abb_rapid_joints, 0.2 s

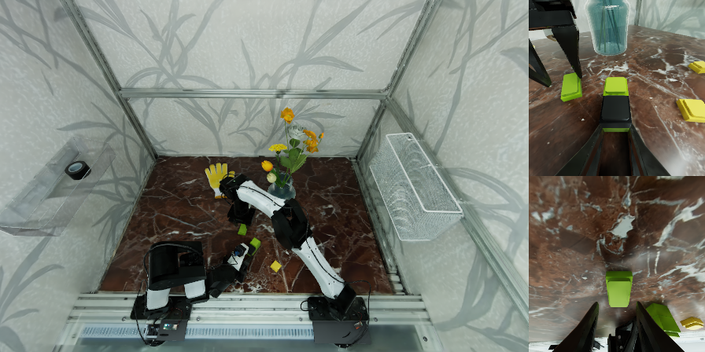R joints 46 145 130 -80 -7 60, 304 45 36, -16 3 -99, -25 -97 1, 49. L joints -72 114 13 74 -35 -16, 182 20 12, 74 -54 -41, -59 -81 0, 31. Camera -120 -52 886, 64 0 -77, 1 -100 0
T_ROB_R: MoveAbsJ [45.7,144.7,130.1,-80.5,-7.4,59.9], vmax, fine, tool0;
T_ROB_R: g_MoveTo 48.7;
T_ROB_L: MoveAbsJ [-71.9,113.8,13.2,73.6,-34.8,-15.6], vmax, fine, tool0;
T_ROB_L: g_MoveTo 31.0;

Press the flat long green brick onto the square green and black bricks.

T_ROB_R: MoveAbsJ [45.3,144.2,126.9,-77.6,-7.4,59.5], vmax, fine, tool0;
T_ROB_R: g_MoveTo 48.9;
T_ROB_L: MoveAbsJ [-71.2,113.0,13.1,72.1,-32.9,-15.1], vmax, fine, tool0;
T_ROB_L: g_MoveTo 18.8;
